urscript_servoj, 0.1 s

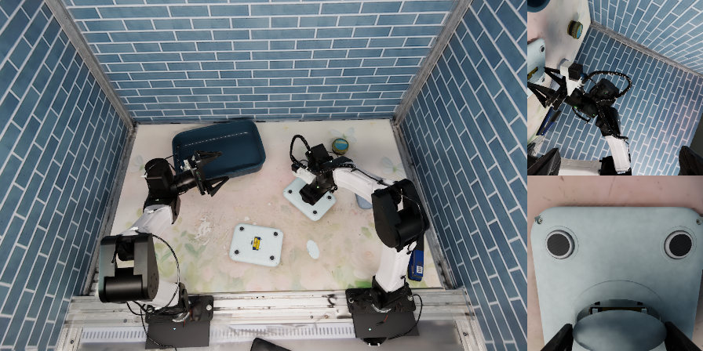R joints 23 111 75 -41 -4 -20, 368 -140 36, 18 16 -97, 68 -73 1, 66. L joints 2 87 43 36 66 -107, 370 162 236, 43 -90 -7, 40 12 91, 87. Camera -112 43 980, 51 -1 -86, -4 -100 -1
servoj([0.3992, 1.9373, 1.3061, -0.7092, -0.0759, -0.3569]) # right
rq_move(73) # right
servoj([0.0295, 1.5214, 0.7432, 0.6308, 1.1506, -1.8592]) # left
rq_move(14) # left

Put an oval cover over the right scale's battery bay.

servoj([0.3975, 1.9486, 1.3113, -0.7110, -0.0775, -0.3509]) # right
rq_move(81) # right
rq_move(12) # left
